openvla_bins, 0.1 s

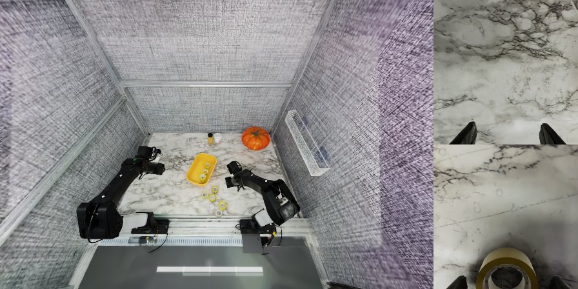R 114 262 903, -7 38 92, 97 -17 15, 66. L -366 159 834, 6 29 96, 99 11 -9, 56. Camera 878, 0 -65 -76

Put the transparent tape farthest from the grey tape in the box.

128 128 128 128 128 128 178 128 128 128 128 128 128 152
